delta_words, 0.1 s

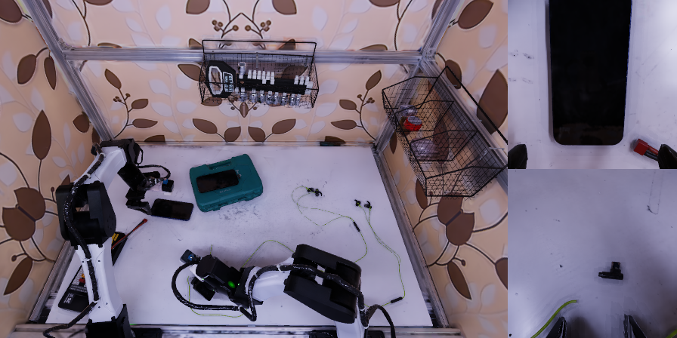R -171 869 301, -65 65 39, 50 -2 86, 36. L -348 828 542, 25 97 -5, -13 -2 -99, 92. Camera 890, 0 77 64, 100 0 0

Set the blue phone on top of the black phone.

R left 3 up 26 away 10 tipaway 3 cw 6 tipleft 6 open 1 L right 0 tipaway 0 open 1
